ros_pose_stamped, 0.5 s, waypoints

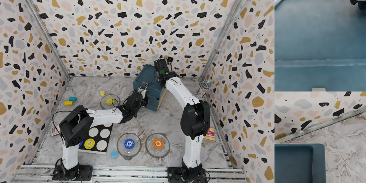R 532 -225 235, 74 -35 -57, -41 -91 2, 14. L 420 -82 192, 89 -40 -22, -41 -91 -1, 14. Camera -139 -43 866, 64 1 -77, 2 -100 0
right_pose: {position: {x: 0.5317, y: -0.2253, z: 0.2355}, orientation: {x: 0.868, y: -0.182, z: 0.449, w: 0.105}}
right_gripper: {position: 0.0138}
left_pose: {position: {x: 0.4198, y: -0.0819, z: 0.1924}, orientation: {x: 0.765, y: -0.165, z: 0.610, w: 0.127}}
left_gripper: {position: 0.0141}

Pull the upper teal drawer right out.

right_pose: {position: {x: 0.5423, y: -0.2349, z: 0.2421}, orientation: {x: 0.853, y: -0.202, z: 0.470, w: 0.108}}
right_gripper: {position: 0.0000}
left_pose: {position: {x: 0.3867, y: -0.0666, z: 0.1913}, orientation: {x: 0.765, y: -0.164, z: 0.610, w: 0.127}}
left_gripper: {position: 0.0000}
